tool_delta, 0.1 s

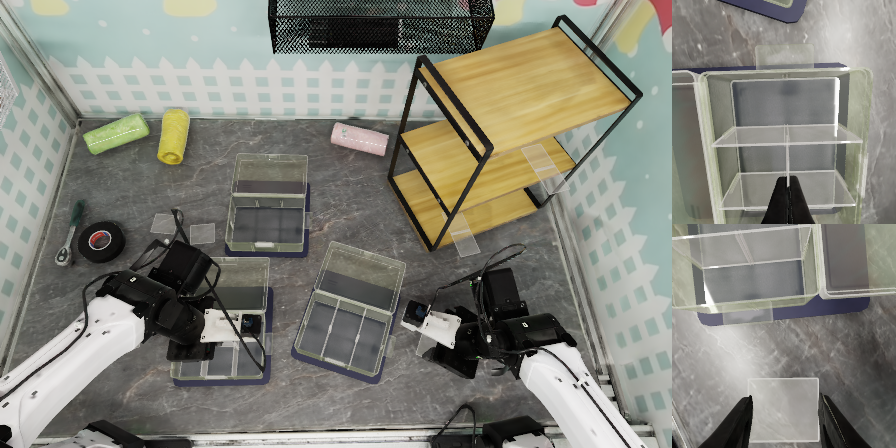R 209 796 189, -39 91 16, 38 0 92, 47. L -179 796 191, 26 97 -1, -1 0 -100, 1. Camera 863, 4 88 47, 100 -4 0

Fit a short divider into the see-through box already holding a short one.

R500500500500500500495 L495500515501500500499
